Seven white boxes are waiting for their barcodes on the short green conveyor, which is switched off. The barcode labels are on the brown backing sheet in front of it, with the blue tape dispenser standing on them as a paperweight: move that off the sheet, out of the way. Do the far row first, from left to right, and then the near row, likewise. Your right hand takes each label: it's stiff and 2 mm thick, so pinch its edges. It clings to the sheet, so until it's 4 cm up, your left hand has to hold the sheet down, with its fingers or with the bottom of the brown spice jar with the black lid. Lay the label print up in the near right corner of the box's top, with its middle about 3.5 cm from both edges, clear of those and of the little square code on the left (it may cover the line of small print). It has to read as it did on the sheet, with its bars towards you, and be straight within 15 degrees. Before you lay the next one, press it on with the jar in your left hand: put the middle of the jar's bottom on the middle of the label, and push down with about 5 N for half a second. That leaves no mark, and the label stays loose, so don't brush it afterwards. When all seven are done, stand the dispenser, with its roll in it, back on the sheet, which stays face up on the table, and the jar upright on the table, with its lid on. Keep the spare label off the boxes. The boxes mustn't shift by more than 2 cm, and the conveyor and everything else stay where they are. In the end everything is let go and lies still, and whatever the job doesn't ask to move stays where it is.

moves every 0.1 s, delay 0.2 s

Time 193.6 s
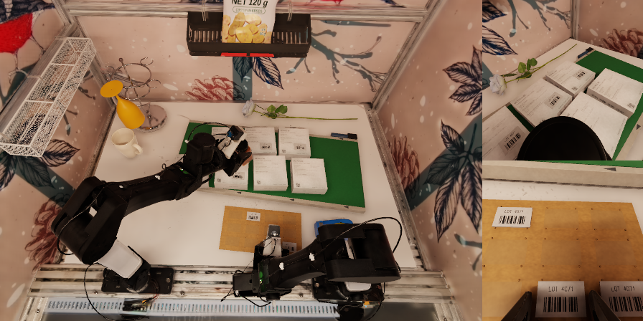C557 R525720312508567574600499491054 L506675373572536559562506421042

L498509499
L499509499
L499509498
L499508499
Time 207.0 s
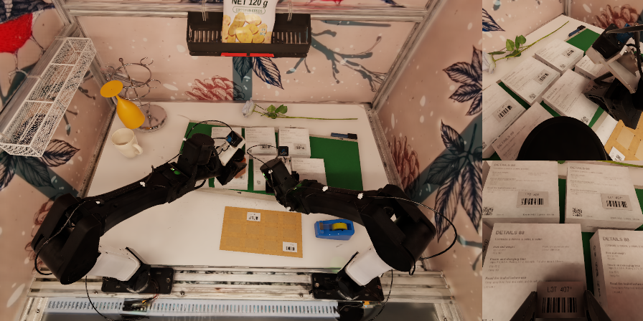C557 R533702367503568573600497498044 L501676362568552551559501420042

R497501501 L498504500
R498499501 L499502500
hold
hold
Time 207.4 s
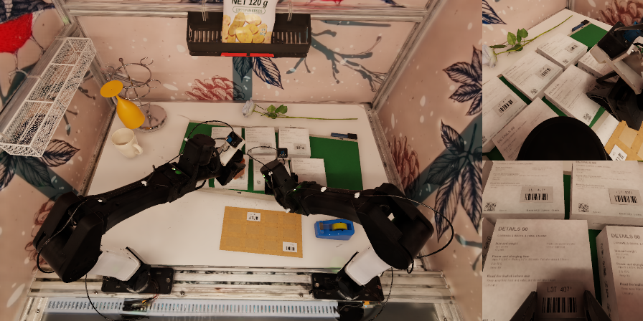C557 R532703367500568573600500500044 L500678363566555552561501421042

hold
hold
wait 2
R501500500499500499514
R501500500499500499510
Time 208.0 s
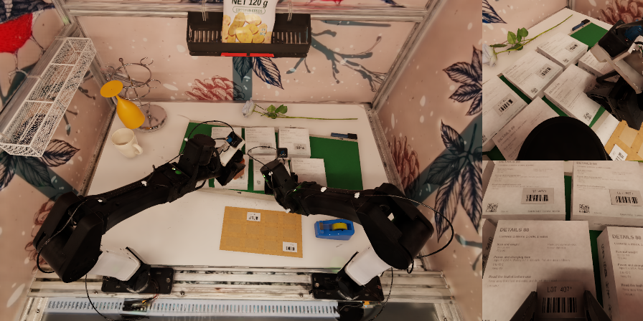C557 R532703367500568573600500500044 L500678363566555552561501421042

R501500500499500499507
hold
hold
hold
